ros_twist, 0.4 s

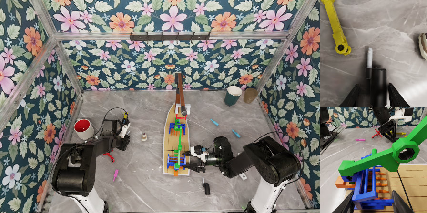R 245 -51 59, 7 96 -26, 100 -8 -1, 55. L 378 256 18, 51 -22 -83, -42 -91 -2, 45. Camera -107 72 900, 63 -1 -78, -1 -100 0

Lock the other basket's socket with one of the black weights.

right_twist: {linear: {x: 0.000, y: 0.000, z: 0.000}, angular: {x: 0.00, y: 0.00, z: 0.00}}
right_gripper: {position: 0.043}
left_twist: {linear: {x: 0.000, y: 0.000, z: 0.000}, angular: {x: 0.00, y: 0.00, z: 0.00}}
left_gripper: {position: 0.046}
